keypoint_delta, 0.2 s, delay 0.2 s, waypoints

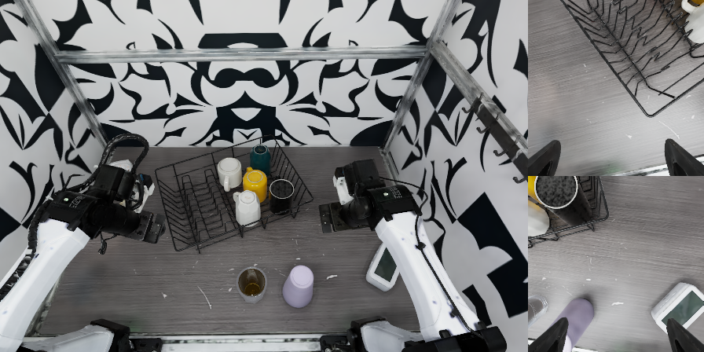R 199 656 389, -7 91 41, 98 0 18, 94. L -305 663 372, 6 92 39, 97 3 -23, 93. Camera 889, 0 78 63, 100 0 0

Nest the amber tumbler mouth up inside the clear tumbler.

R499500499497501501506500502 L502494505513493501504502505
